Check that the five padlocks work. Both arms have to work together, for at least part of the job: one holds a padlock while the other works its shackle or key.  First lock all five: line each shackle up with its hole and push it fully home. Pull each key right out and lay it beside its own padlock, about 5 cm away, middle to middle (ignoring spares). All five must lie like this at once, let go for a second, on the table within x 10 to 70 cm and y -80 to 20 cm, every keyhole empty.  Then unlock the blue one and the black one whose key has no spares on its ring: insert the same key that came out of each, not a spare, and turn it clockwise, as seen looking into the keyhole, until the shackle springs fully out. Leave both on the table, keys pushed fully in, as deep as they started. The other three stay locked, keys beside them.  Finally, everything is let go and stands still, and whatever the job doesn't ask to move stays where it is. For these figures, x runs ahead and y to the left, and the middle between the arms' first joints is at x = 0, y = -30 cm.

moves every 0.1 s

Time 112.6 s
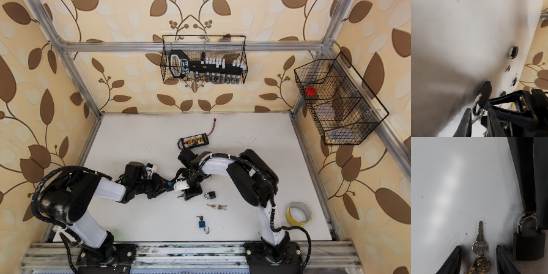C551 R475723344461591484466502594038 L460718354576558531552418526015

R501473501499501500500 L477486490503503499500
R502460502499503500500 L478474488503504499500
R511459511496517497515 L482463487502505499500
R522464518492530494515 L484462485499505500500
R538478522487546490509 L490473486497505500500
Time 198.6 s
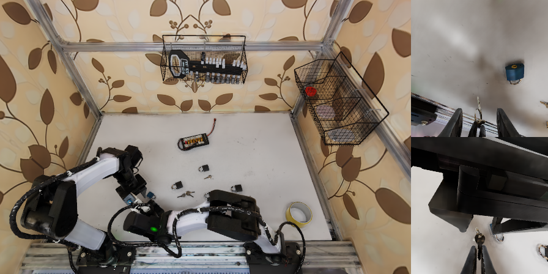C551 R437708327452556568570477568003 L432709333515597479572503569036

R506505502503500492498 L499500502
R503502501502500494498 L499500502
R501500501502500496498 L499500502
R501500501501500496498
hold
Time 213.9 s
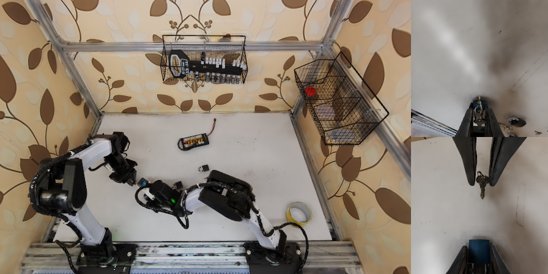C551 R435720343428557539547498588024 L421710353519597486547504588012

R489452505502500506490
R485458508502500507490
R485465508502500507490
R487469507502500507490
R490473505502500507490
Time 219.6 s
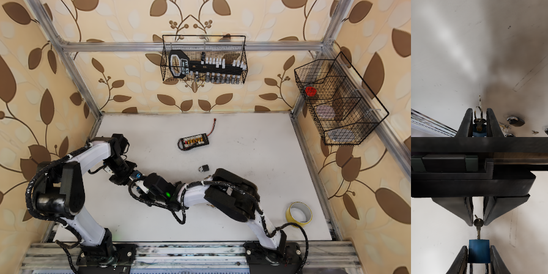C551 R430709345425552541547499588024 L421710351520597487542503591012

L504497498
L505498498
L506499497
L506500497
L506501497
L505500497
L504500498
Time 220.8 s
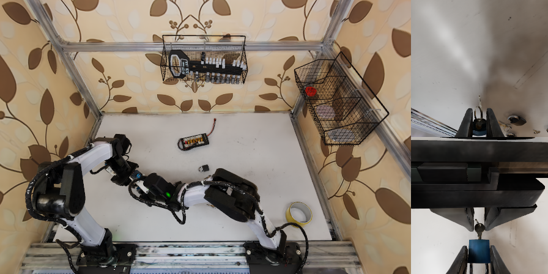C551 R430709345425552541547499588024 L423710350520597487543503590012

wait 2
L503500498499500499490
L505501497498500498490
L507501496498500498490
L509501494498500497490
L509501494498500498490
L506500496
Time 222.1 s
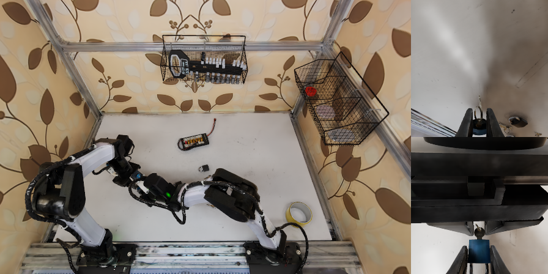C551 R430709345425553540547499588024 L425711349518597487542504591012

L506498496
R499498500 L506498496
R499498501 L506498496
L506498496
L505498496
R499498500 L505498496
L505499497
L505499497
L505499497
L505498497
L505498497
L505498497
L505498497
R499498501498500502490 L503499498501501497490
R499498500496500503490 L502499499502501497490
R499499500492500505490 L501499499504501496490
R499498500488500507490 L500499500506501495490
R499498500485500509490 L500499501507501493490
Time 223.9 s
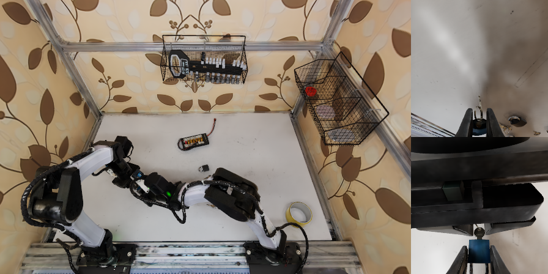C551 R430709345424553537547506588024 L424711349519598492542499591012

R500498501484500510490 L501499502508501492490
R500498502483501510490 L502499503509501492490
R501499502483501510490 L503499504509502492490
R501499503486501509490 L503499504508502493490
R501499503488502508490 L503500505507502493490
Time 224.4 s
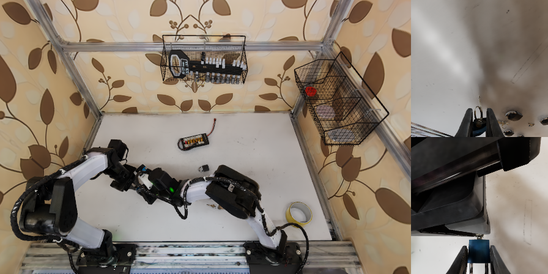C551 R430709344419552526545527585024 L424710349524597502541488590012

R500499503492502506490 L503500505505502494490
R500500503495502504490 L502500504503502496490
R500499504498502503490 L502500505502502497490
R500499505499502503490 L502500505502501497490
R500500505 L502500505502501497490
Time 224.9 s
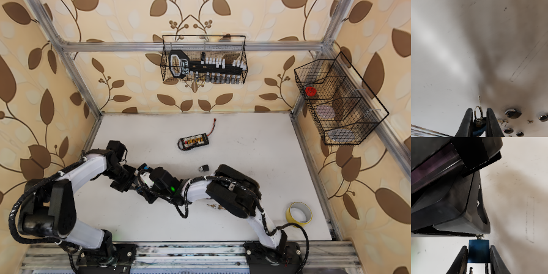C551 R430709344418551525545532583024 L425710349526596503542485590012

R500499505 L501500505502501497490
R499500503 L501501503
R499500502
hold
hold
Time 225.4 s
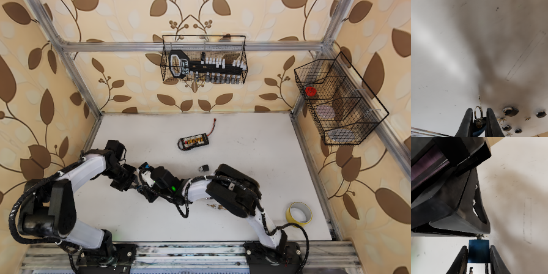C551 R430709345417550526546534582024 L425710350529596505542483589012

hold
hold
hold
R499500499503499498490 L500501499497500501490
R500500499507499496490 L500501499495500502490
R500500499513499493490 L500500499491500504490
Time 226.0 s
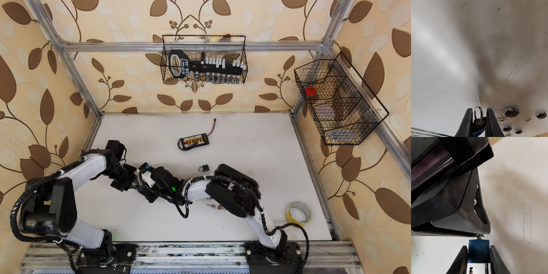C551 R430709346417550526546532583024 L425711350529596503542484589012

R501498500518500490490 L500499498489500506490
R500498499522500488490 L499498497487500508490
R500497497523499486490 L498497495486499510490
R500496497519498488490 L497496494489499509523
R500496497515498490490 L497496494491499507523
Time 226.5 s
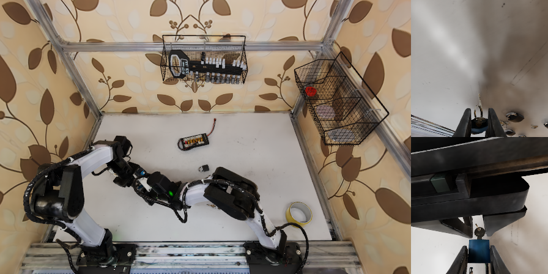C551 R431711346423552538549508587024 L426711350525596490544498590025

R500495497510498493490 L495495495495499506518
R500492501507499496490 L490498497496498507500
R499491501505500498490 L482495502498498508500
R499492500503500498490 L473491509499498510500
R500499500503500498490 L465480514500498510500
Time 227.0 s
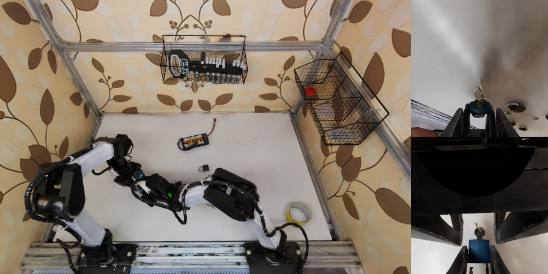C551 R431711346425552541548501587024 L428707349528595485544502590034

R500506498 L458473519502499510500
R504515494 L457472518503500511500
R509523491 L461476513501502511500
R515531488 L468489505500503512500
R518535487499498497490 L473498502499503512500
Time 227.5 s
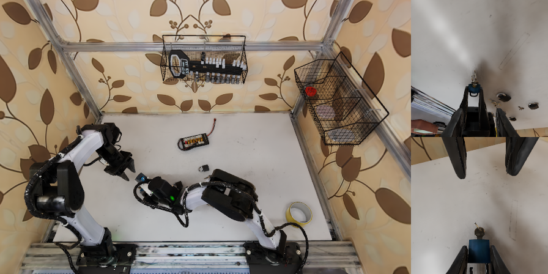C551 R432713345425551542549500587024 L422697355530595487541500591034

R515529489 L476503501500502512500
R511522490 L476504504501502512500
R511523490498499496490 L476504506503501512500
R511524490498499495490 L476504507503501512500
R509520491498499495490 L477503507503501512500
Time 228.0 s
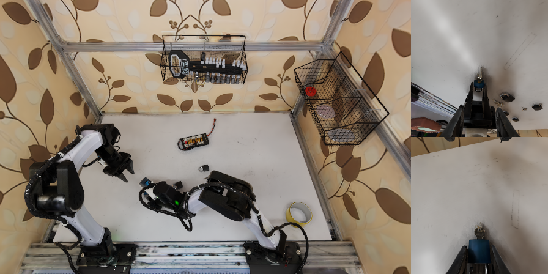C551 R435719344424550542548500588024 L420697353528595484542502591034

R507515493498499497490 L481503507503501511500
R506512494498499497490 L485503505502501509500
R506512494498499497490 L488503503502501507500
R507513494498499496490 L491502502501501506500
R507513494498499496490 L494501501501500504500
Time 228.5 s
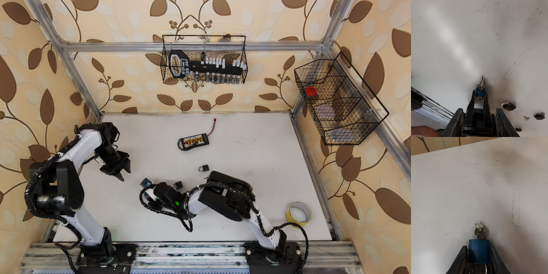C551 R436720343424550542548500588024 L416698355521597486543504590034

R506512494498499497490 L498501501
R503508495498499497490
R502505496
R502505497
R502505498 L502500499
R502505498 L502500499
R502505498
R502505498
R502504499
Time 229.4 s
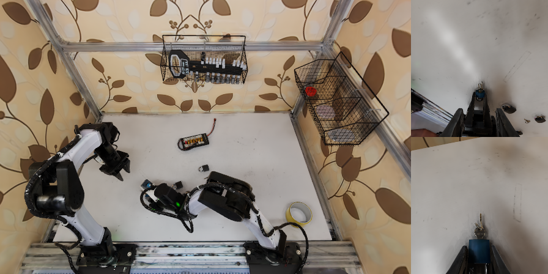C551 R437721343425551542548499588024 L415698355519597487543504590034

R502504499
R502504499
R502504499
hold
hold
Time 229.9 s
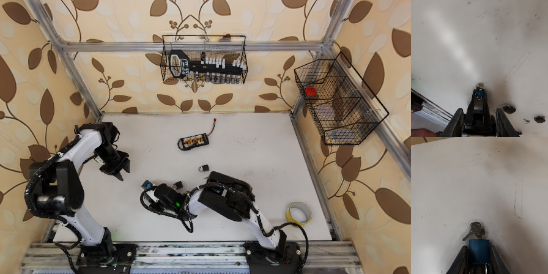C551 R437722342426553541548499588024 L415698355519597487543504590034

hold
hold
hold
hold
R499499500500500501518
R499499500500500501518
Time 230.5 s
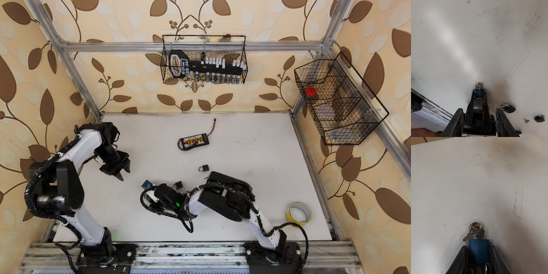C551 R437722342426553541548499588032 L415698355520597487543504590034

R499499500500500501516
hold
hold
hold
hold
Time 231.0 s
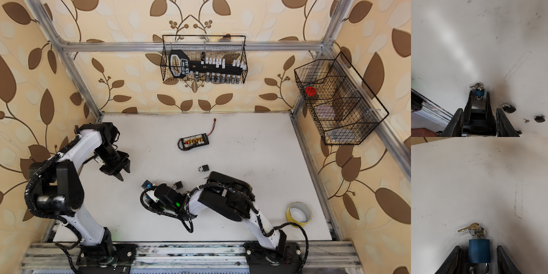C551 R437722342426553541548499588040 L415698355520597487543504590034

hold
R499498500
R500496500
R501488500 L501496502501502499488
R502479499 L503493504502504499488
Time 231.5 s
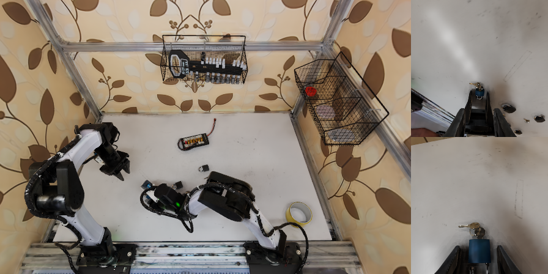C551 R437722342426553541548499588040 L416698355520597486543504590026

R508466499 L514490515509514497493
R513452499500501501500 L524488526515523495500
R525449515495508502500 L538493537523533493500
R535454533491515503500 L545499544528539492500
R551471549485523502500 L550506545531542492500
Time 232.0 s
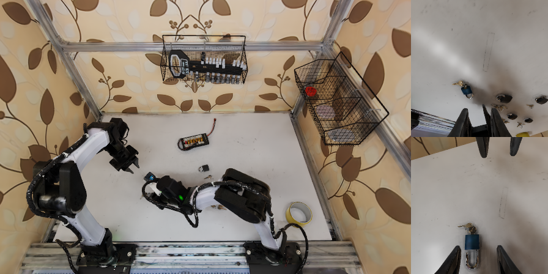C551 R444710346428556542553504585040 L427696363523597498567485572022

R565486557480528500500 L552510544532544492500
R572493552477530501500 L555513540532544492500
R574491546477531503500 L558512539534545492500
R576488537477532505500 L561510536536545492500
R577486532477533506500 L563507533537545492500
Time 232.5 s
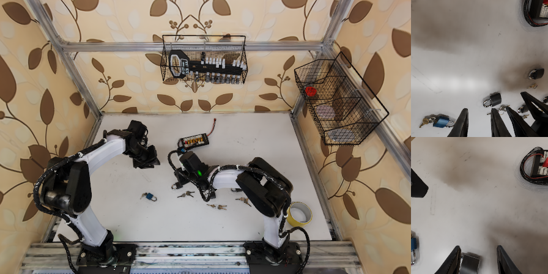C551 R472709368448569550582523552040 L447702371536592514590462520022

R580486525477534507500 L565504528539544492500
R583487520476535507500 L566501525540544491500
R585488510476537508500 L567499519541543491500
R586489503476538509500 L568495516543543490500
R582490494475539510500 L568493510544542489500
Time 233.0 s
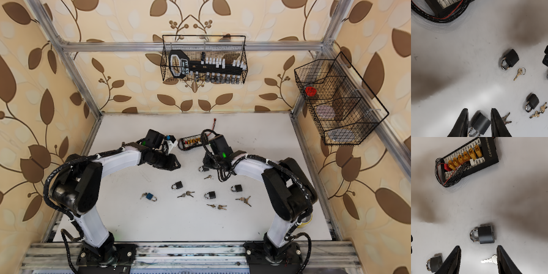C551 R505706377466580550592539500040 L470707372554581523581458458022

R579491488474541511500 L569491505546542488500
R551496484468540512500 L567490500547541487500
R524499483464540513500 L566490495548540487500
R496498485460540513500 L559496494545535486500
R483502484456542513500 L553502494542531486500
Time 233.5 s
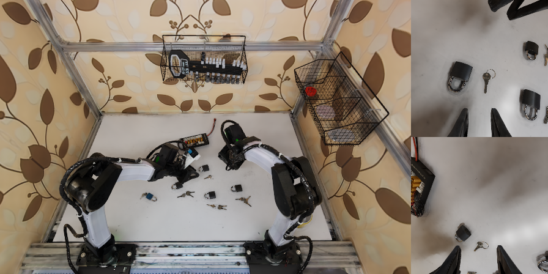C551 R519705377474592530571539441040 L491714364572566522546479414022

R482506477453544509500 L538504501533521488500
R482505471452545505500 L526502507525514489500
R489501471460537501500 L518490511520508490500
R495498473469528499500 L515484512516506491500
R501496476480518498500 L512483510513504492500
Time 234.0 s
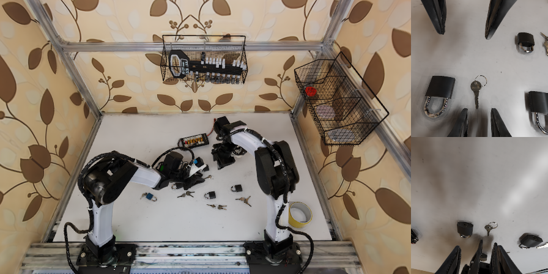C551 R511708373474597498535508407040 L496719363578558523534492406022

R503495482487510498500 L510486509510504493500
R503494488492506498500 L509488508509503494500
R503494492495503499500 L508490506508503495500
R503495494497502499500 L508490506508503495500
R503495495497501499500 L508491506508503496500
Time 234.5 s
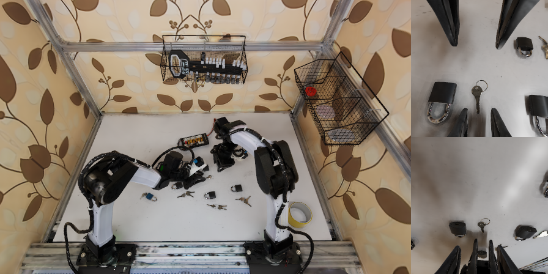C551 R511707370474596493528501404040 L497718364580556524532494406022

R503495496 L507491506507502496500
R502496498 L506492505505502497500
R502498499 L504492504504501497500
L503494503502501498500
L502496502
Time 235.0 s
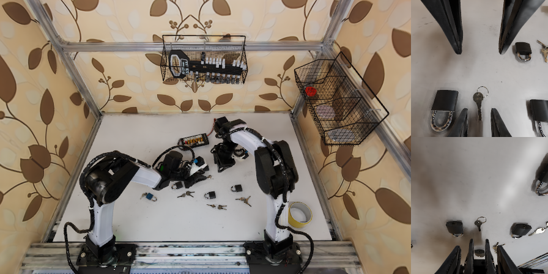C551 R512706369475596491528498404040 L498716365582552525530498405022

L501499502
L501499502
L501499502
hold
hold
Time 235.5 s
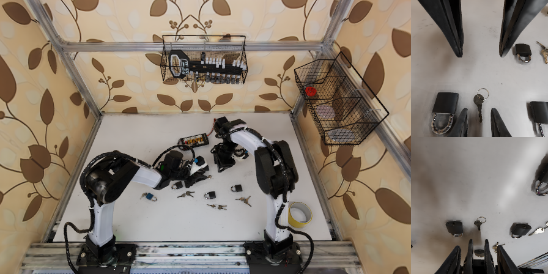C551 R512706369475596491528498404040 L499716365582552524530498405022

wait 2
R498499502501495500500 L500502499500498501500
R496498503501491500500 L500503499500496501500
R495499504500487500500 L500506500500491500500
R495502502499483499500 L500509500500486500500
R497505498498486499500 L499513500499484501500
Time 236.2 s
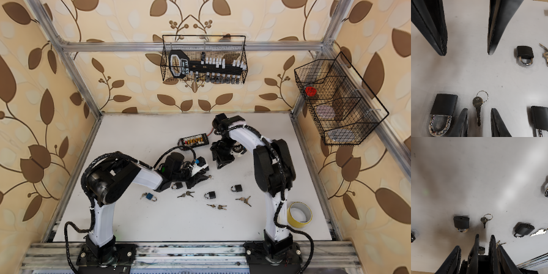C551 R510705372475596492537501407040 L500717364581551529534499406022

R499505494497490499500 L497516502499484501500
R500504493497494499500 L495514506500487500500
R499504494498496499500 L494514506500490500500
R499504495498497499500 L494511505500493500500
R499505496498497499500 L495509503500495500500
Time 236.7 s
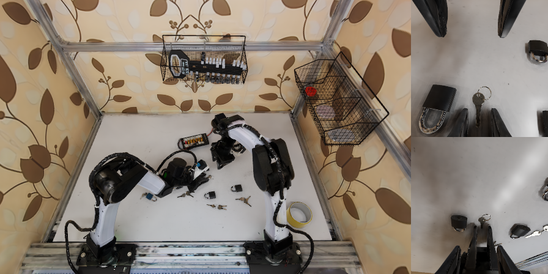C551 R511705372476596489542500409040 L500721365578552535542499409022

R499504496498498499500 L495506502500496500500
R499503497 L495506501500496500500
L495506500500496500500
L495506500500496501500
L494506500499496501500
